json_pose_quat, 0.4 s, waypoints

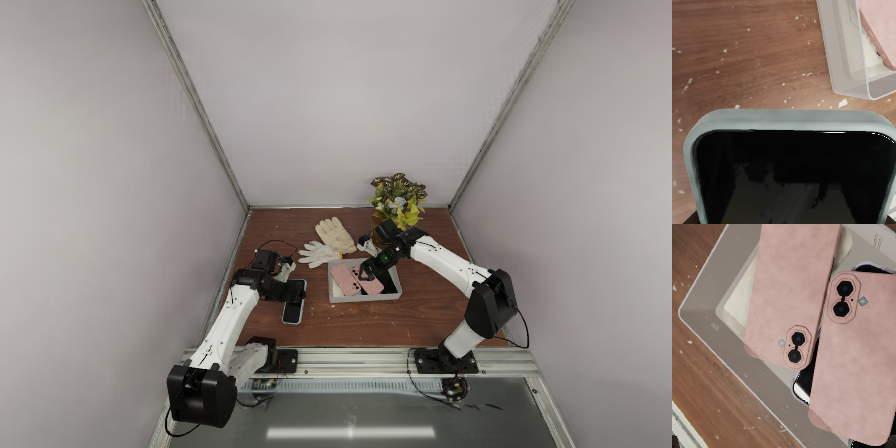R 268 -55 152, 0 46 -89, 63 -69 -36, 93. L 185 218 140, 19 -41 -89, -20 -91 38, 74. Camera -132 59 893, 65 1 -76, 0 -100 -1
{"right": {"position": [0.268, -0.055, 0.152], "rotation": [0.224, -0.915, -0.326, -0.080], "gripper": 0.093}, "left": {"position": [0.185, 0.218, 0.140], "rotation": [0.203, 0.969, -0.078, 0.114], "gripper": 0.074}}

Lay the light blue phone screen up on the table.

{"right": {"position": [0.272, -0.076, 0.128], "rotation": [0.044, -0.957, -0.286, -0.003], "gripper": 0.090}, "left": {"position": [0.154, 0.263, 0.102], "rotation": [0.046, 0.999, -0.015, 0.018], "gripper": 0.056}}
